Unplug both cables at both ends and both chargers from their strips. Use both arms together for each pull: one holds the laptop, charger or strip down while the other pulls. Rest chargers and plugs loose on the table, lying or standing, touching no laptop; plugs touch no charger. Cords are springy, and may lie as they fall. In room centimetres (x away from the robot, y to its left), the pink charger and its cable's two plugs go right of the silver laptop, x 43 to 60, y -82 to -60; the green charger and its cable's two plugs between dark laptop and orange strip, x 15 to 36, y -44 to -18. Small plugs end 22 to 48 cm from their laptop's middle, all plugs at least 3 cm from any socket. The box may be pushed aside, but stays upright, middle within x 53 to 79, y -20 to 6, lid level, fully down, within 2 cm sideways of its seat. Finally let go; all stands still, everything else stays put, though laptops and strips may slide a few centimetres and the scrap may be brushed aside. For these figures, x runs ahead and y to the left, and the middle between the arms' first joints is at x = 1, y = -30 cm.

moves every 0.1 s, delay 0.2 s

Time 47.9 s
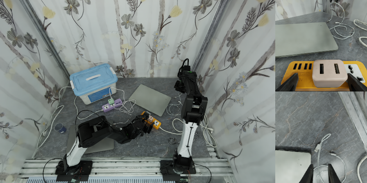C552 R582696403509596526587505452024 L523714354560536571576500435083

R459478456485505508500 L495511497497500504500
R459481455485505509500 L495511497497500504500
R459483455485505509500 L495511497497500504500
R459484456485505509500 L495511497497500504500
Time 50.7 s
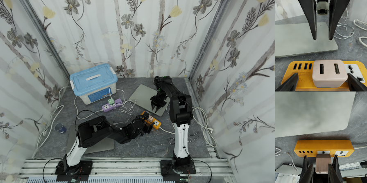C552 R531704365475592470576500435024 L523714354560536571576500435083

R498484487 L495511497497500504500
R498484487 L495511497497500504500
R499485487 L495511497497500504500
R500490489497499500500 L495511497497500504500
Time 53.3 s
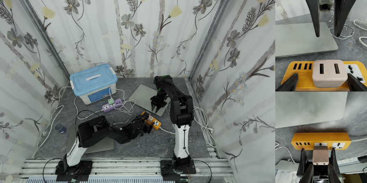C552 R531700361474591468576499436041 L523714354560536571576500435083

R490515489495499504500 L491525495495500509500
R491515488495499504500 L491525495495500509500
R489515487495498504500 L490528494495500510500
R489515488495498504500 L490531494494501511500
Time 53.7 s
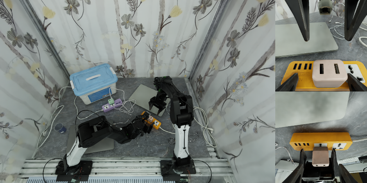C552 R529703359472589465577499436059 L523714354560536571576500435083

R490514489496499504500 L490532493494501511500
R490513489497499503500 L489535493494501512500
R491512490 L488537493494501512500
R492510491 L487539492493501513500
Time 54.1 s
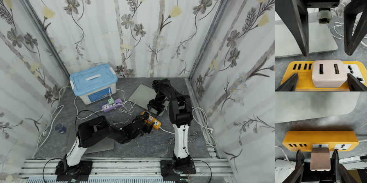C552 R527706357470587461577499436059 L523714354560536571576500435083

R494506494 L487539492493501513500
R495504495 L487539492493501513500
R495504494 L487539492493501513500
R494504491 L487539492494501513500
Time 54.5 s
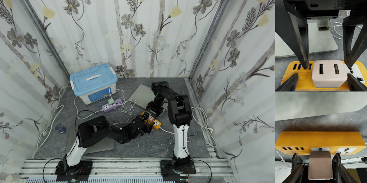C552 R525709355469587460578499438059 L523714354560536571576500435083

R493503491 L487539492493501513500
R495499494 L487539492493501513500
R497496497 L487539492493501513500
R498495498 L487539492493501513500
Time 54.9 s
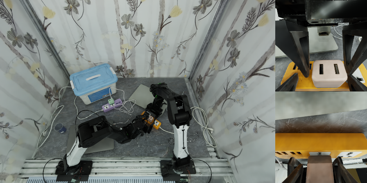C552 R524712353470586459579498438059 L523714354560536571576500435083

R499494498 L487539492493501513500
R499494497 L487539492494501513500
R499494497 L487539492493501513500
R499495498 L487539492493501513500
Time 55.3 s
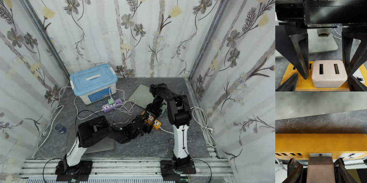C552 R524711353469586460578498438059 L523714354560536571576500435083

R499497500 L487539492494501513500
L487539492493501513500
L487539492493501513500
L487539492493501513500
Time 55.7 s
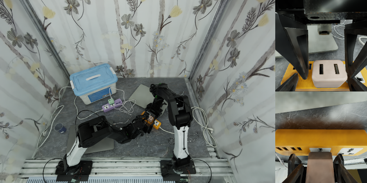C552 R524710353469587461578499437059 L523714354560536571576500435083

R500501500499500500460 L487539492493501513500
R500501500499500500460 L487539492493501513500
R500501500499500500460 L487539492493501513500
R500501500499500500460 L487539492494501513500
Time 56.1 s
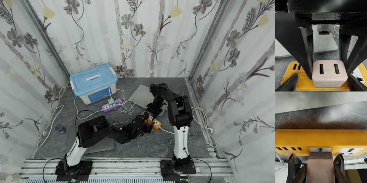C552 R523710353469587461578500437041 L523714354560536571576500435083

R500501500499500500460 L487539492494501513500
R500499500 L487539492494501513500
R500497500 L487539492494501513500
R501495501 L487539492494501513500
R501493501 L487539492494501513500
R501491501 L487539492493501513500
R501489501 L487539492494501513500
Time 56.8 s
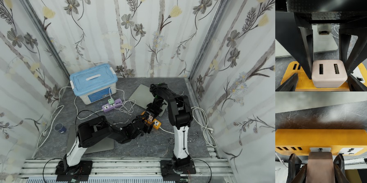C552 R524710353469587461578499437041 L523714354561536571576500435083

R501486501 L487539492493501513500
R501484501 L486539492493501513500
R501481502 L486539492493500513500
R501478502 L485540492493500512500
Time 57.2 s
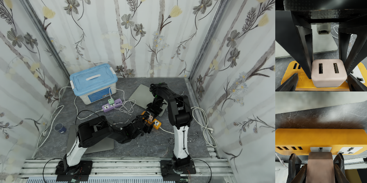C552 R524709353470587460578498437041 L524714354561536571576500435083

R501476502 L485540492493500512500
R500475501 L484541492493500513500
R500484500 L485539492493500512500
R501489497 L485539492493500512500
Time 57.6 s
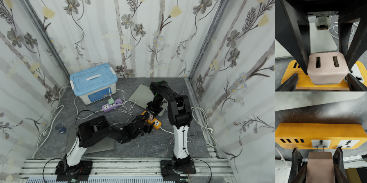C552 R523705354470587461578499437041 L524714354561536571576500435083

R502492497 L485539492493500512500
R502493498 L484539492493500512500
R502493499 L484539492493500512500
R502493499 L485539492493500513500
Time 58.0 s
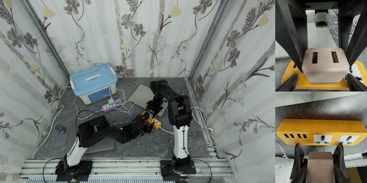C552 R523704354469586460578498437041 L524714354561536571576500435083

R502493499 L485539492493500513500
R502494500 L484539492493500513500
R502496501 L484539492493500513500
R501497501 L485539492493500513500
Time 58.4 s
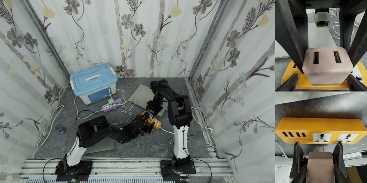C552 R523703353469586459578498437041 L524714354561536571576500435083

L484539492493500513500
L484539492493500513500
L484539492493500513500
L484539492493500513500
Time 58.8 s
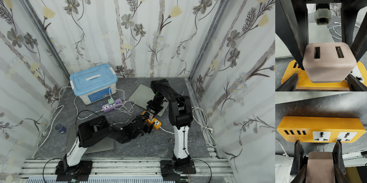C552 R524702354469586460578499437041 L524714354561536571576500435083

R506494508505499497490 L489528494495500509500
R513487516509497495490 L492518496497500506500
R522481525514496493490 L495511497498500504500
R530479528516496491490 L498504499499500502500
R533482525514496490490 L500498500500500500500
R536486524515494488490 L495486494497499503500
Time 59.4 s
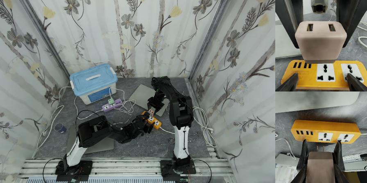C552 R527696360471591470579505439041 L524714354561536571576500435083

R538490524518493486490 L491474489493499505500
R539493524518493486490 L483463485491498507500
R539494527519494487490 L479454484490497506500
R539498528518494488490 L477446488491495502500
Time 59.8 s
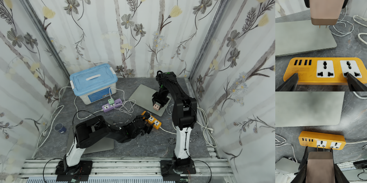C552 R537691366480597483582507443041 L522713350558547566574503433083

R540501530519494488490 L471447494491493501500
R541502531519494488490 L465452498490492501500
R538501530518494488490 L466457502491492500500
R537502532519495488490 L463461507491492500500
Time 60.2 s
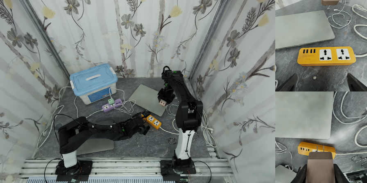C552 R548688372488599498585509448041 L513704344552561560573504432083

R536503533519495488490 L461463512492492499500
R537504533519495488490 L459464513493492498500
R538505536520495488490 L459463513494492498500
R538506536521495488490 L459464512495493498500
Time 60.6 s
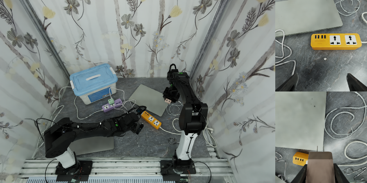C552 R558688377495599511587509452041 L499702344543574552576502434083

R537506537521495488490 L459466511495494499500
R536506538522495488490 L458469510496494499500
R536506539523495488490 L459470510496495500500
R535506538523495487490 L459471510497495500500
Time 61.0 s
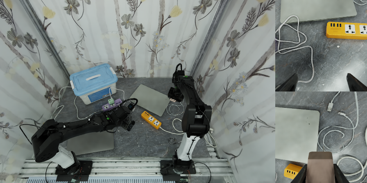C552 R568691382501597525590510458041 L484699345535582544579499438083

R536506539524495487490 L459473510497496500500
R536506541524496487490 L459475509497496500500
R536506542525496487490 L460476509498496501500
R537505542525496487490 L461478508498497501500
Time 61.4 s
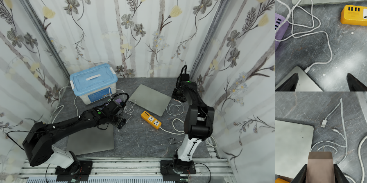C552 R577696387506592538593509464041 L469699345527590534581498441083

R536505542526496487490 L461481508499497502500
R536504542526496488490 L460483507499497502500
R535505542526496488490 L460486507499497502500
R534506543526495488490 L460489506499497503500
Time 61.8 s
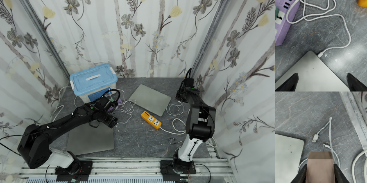C552 R587701392513584552595506468041 L455700344520595524583497444083

R533511542525495489490 L460492506500498504500
R527513536523495490490 L460495504500498504500
R522510531522495490490 L459499503499498505500
R517505528521495490490 L457502501498498506500
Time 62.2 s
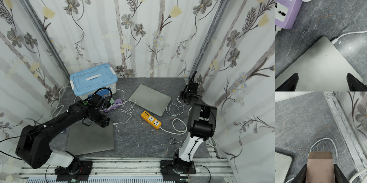C552 R596706399516573566596504472041 L441702343514598515584496446083

R514503526518496492490 L456505500498498506500
R513505524514498494490 L456508500497499507500
R512508520511499496490 L458510500497499507500
R509507515509500497490 L469507503499499506500
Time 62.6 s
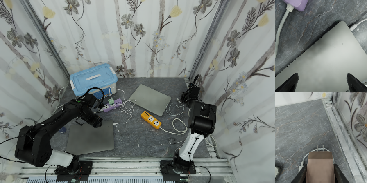C552 R600709403517564575597501477041 L428705341509599506585496448083

R508509513508500497490 L472506504500499507500
R507509513508500497490 L474504505501499507500
R506512512507500497490 L473504506501498507500
R506514510506501498490 L474503505502498507500
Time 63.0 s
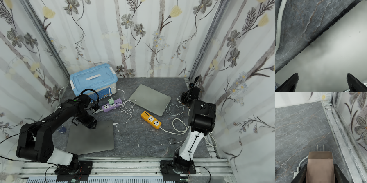C552 R601711405517562576597501477041 L420708339506600499585495448083

R505511508506501498490 L479501506503498506500
R505510508506501498490 L484499507504498506500
R505511507506501498490 L488498508504498505500
R505514506505501498490 L490498508505498505500
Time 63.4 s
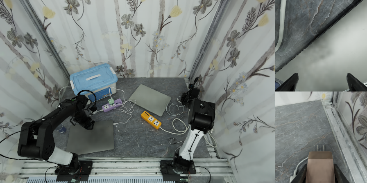C552 R602713406517562577597501477041 L416710338503600496585495448083

R504516505505501498490 L491497509505497504500
R504516505505501498490 L491496509506497504500
R504514506505501498490 L491497509505497504500
R504510506505501498490 L493497509505497503500
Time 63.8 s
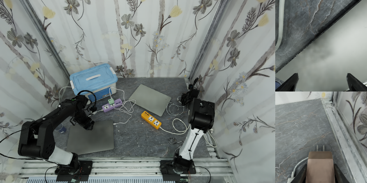C552 R602716406517562577597501477041 L415710338502600495585496447083

R504507506506501498490 L495497508505498502500
R504505506506501498490 L498497507504498501500
R504506505505501498490 L499497504503499501500
R503507505505501498490 L500497503
